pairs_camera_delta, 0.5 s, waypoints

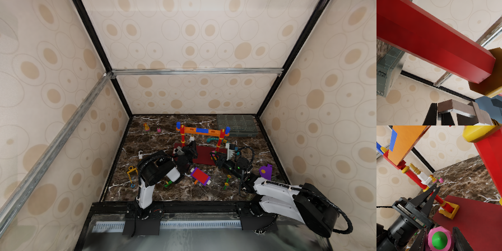R 148 164 797, -69 -47 55, 61 5 79, 27. L 34 108 873, 33 -76 56, -47 -65 -60, 4. Camera 897, 0 -65 -76

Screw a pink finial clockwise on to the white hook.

R: position x=-38 y=-3 z=-16 rotation rx=-0.1 ry=-9.6 rz=-1.7 grip=-15 | L: position x=-2 y=-4 z=-7 rotation rx=+1.8 ry=+1.1 rz=-1.0 grip=-4
